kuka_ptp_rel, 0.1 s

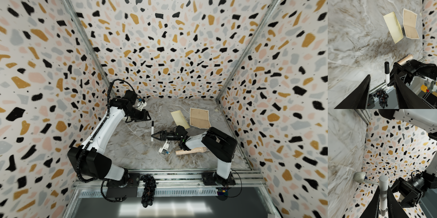R joints 48 113 45 71 -41 -105, 228 121 171, 0 100 3, -29 -3 96, 15. L joints -12 89 90 -70 25 -8, 318 165 243, 22 -48 -85, -20 -87 45, 50. Camera -53 60 794, 64 -2 -77, -1 -100 1

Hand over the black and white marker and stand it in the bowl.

R: GRIP(0.0)
L: PTP_REL {A1 -0.38, A2 0.47, A3 0.47, A4 -0.43, A5 0.19, A6 -0.42}
L: GRIP(50.4)
